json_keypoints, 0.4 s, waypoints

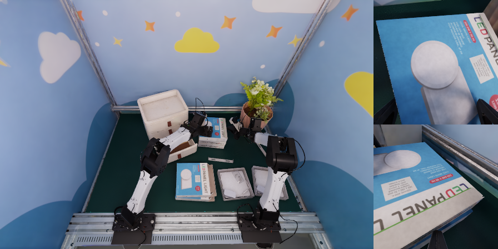R 527 -232 98, 58 71 -39, 80 -58 13, 0. L 503 -73 110, 56 -49 -67, -42 -86 28, 93. Camera -127 59 897, 65 -1 -76, 0 -100 1
{"right": {"points": [457.2, -318.0, 145.5, 518.6, -226.5, 97.0, 534.7, -238.1, 99.6]}, "left": {"points": [435.8, -14.5, 190.3, 478.9, -121.6, 125.2, 526.5, -24.4, 94.2]}}

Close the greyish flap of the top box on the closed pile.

{"right": {"points": [452.2, -307.0, 148.8, 508.7, -210.1, 105.0, 525.4, -220.7, 107.6]}, "left": {"points": [437.4, -26.3, 189.9, 476.3, -138.9, 131.7, 529.3, -45.8, 96.3]}}
